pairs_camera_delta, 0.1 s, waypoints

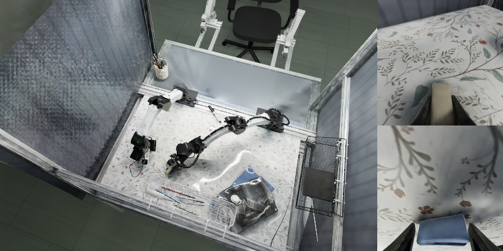R -256 131 1535, 1 16 99, -100 -4 2, 70. L -116 274 1465, -67 73 15, -66 -68 33, 22. Camera 1448, 0 -45 -89

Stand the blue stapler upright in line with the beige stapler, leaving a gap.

R: position x=+0 y=+0 z=-1 rotation rx=-0.4 ry=-0.3 rz=+0.1 grip=-10 | L: position x=+0 y=+0 z=+0 rotation rx=+0.3 ry=+0.6 rz=-0.3 grip=-6
